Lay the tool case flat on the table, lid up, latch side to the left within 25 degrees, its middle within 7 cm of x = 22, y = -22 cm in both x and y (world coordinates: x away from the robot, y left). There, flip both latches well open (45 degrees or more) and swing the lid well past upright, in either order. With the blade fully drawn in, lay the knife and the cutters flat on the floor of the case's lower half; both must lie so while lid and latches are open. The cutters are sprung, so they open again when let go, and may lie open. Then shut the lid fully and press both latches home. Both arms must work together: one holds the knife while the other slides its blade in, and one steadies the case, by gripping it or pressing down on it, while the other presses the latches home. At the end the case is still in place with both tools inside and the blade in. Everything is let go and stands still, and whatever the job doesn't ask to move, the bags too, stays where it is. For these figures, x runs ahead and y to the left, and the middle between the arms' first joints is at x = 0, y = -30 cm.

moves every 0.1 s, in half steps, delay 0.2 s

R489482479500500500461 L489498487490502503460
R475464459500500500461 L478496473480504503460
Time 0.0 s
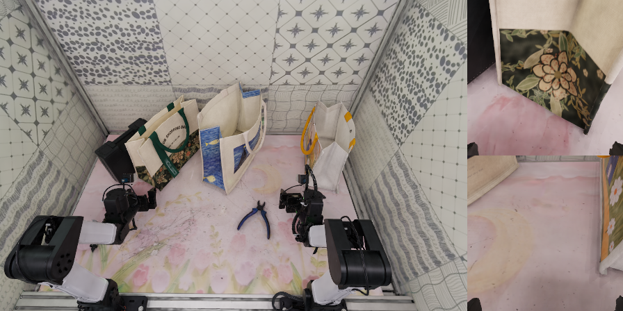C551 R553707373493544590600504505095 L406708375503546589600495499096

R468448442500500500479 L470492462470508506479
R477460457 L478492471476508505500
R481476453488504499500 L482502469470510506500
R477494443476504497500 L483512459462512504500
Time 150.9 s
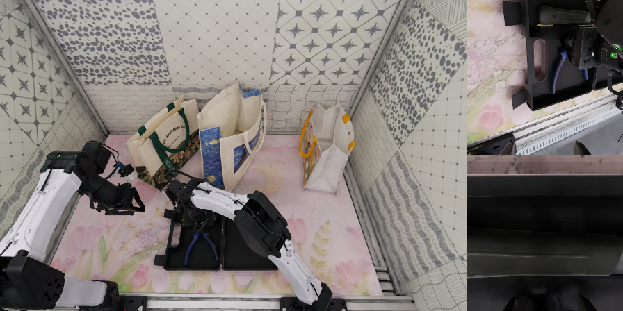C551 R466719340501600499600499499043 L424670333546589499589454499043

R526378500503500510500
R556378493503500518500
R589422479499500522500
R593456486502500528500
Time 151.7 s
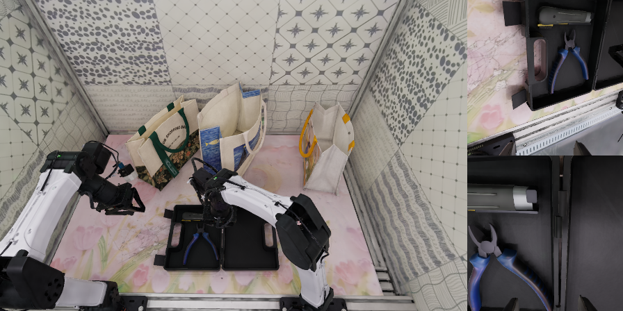C551 R486702335490599498599510495043 L424670333546589499589454499043

R556498503508494540500
R539488508510494533500
R535488508512494535500
R538494506510492535500
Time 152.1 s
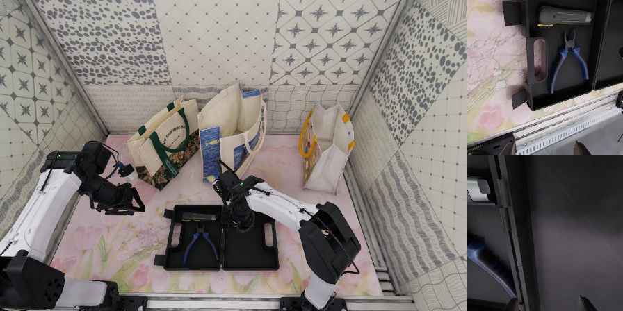C551 R498704334475597499597524494043 L424670333546589499589454499043

R558500494508492538500
R544494501510492531500
R538492502512490533500
R542492499512488535500
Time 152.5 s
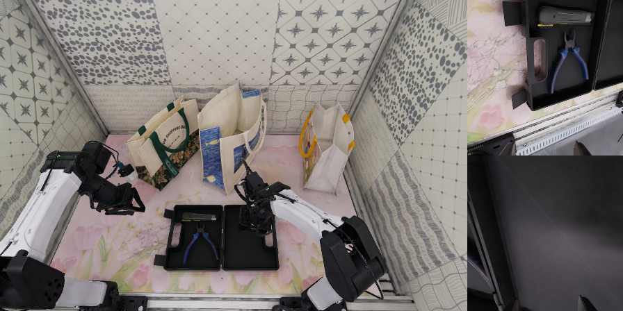C551 R508705332465594500593535491043 L424670333546589499589454499043

R560498494510490537500
R546496497510490531500
R542494493512488533500
R545494489510486535500
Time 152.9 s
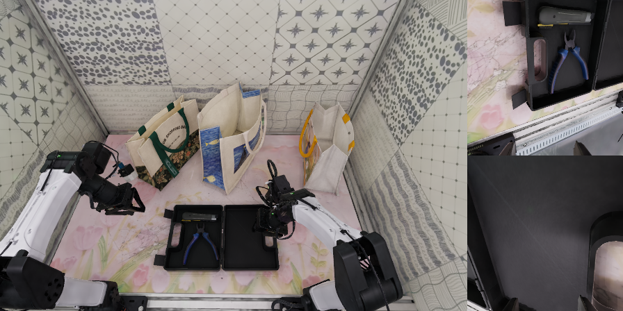C551 R519707331451587502587548491043 L424670333546589499589454499043

R563498484510488537500
R545494485510488529500
R539496482510484531500
R535500478508484532500
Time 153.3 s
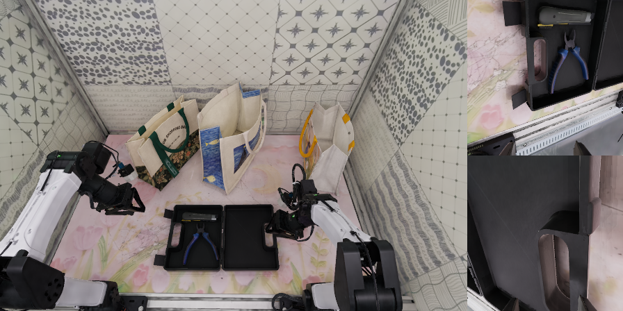C551 R530707331442581506581558490043 L424670333546589499589454499043

R541502477506488534500
R533500480506488530500
R517494481508486526500
R493490488507488522500
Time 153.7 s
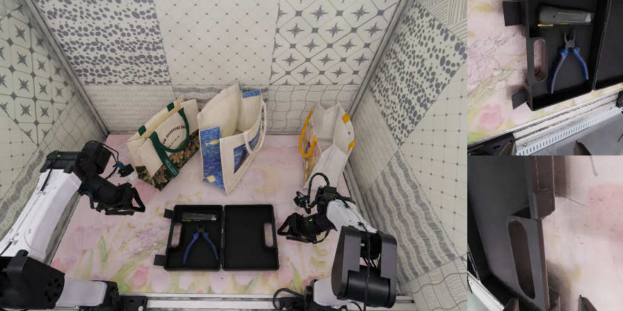C551 R538709328433574504574567493043 L424670333546589499589454499043

R478486497509492515500
R470484504509496513500
R470488504507498512500
R470488504505500510500
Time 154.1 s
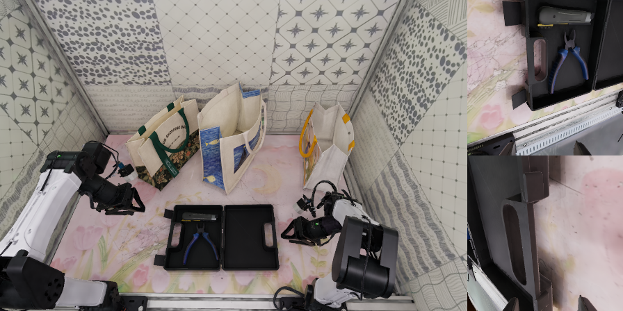C551 R538709327429570502570571496043 L424670333546589499589454499043

R472490504505502510500
R472490504505504510500
R478490503505504510500
R484490505504504508500
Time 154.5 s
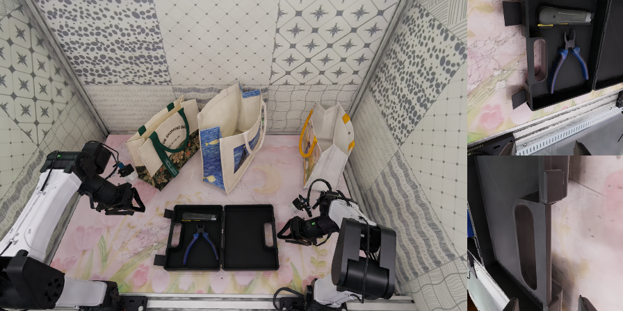C551 R535708326428570501569572498043 L424670333546589499589454499043

R488490507504504508500
R490492505502502508500
R490492503502502508500
R490492503502502508500
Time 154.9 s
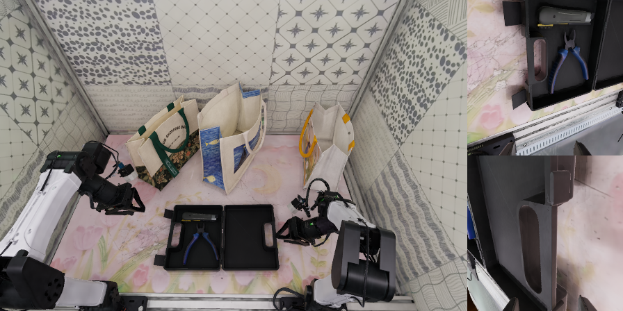C551 R534708327428569502569572498043 L424670333546589499589454499043

R490492503502502508500
R494494502
R496496502
hold
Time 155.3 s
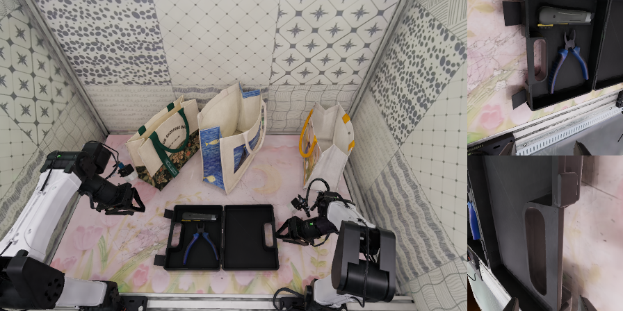C551 R533707327426567503567574497043 L424670333546589499589454499043

hold
hold
hold
R492512498 L530494500
